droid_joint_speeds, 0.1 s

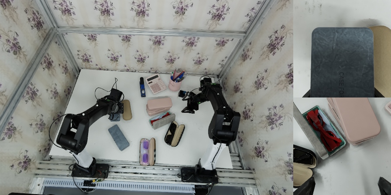R joints -4 114 92 -66 -35 -84, 387 -227 129, 7 58 -81, 99 -14 -2, 86. L joints -18 99 62 -31 -10 -22, 370 210 72, 40 6 -91, 10 -99 -2, 65. Camera -121 -2 995, 54 1 -84, 4 -100 1

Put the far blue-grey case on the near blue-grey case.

[0.00, 0.00, 0.00, 0.00, 0.00, 0.00, 0.10, -0.37, -0.32, -0.32, -0.23, -0.29, -0.81, 0.53]
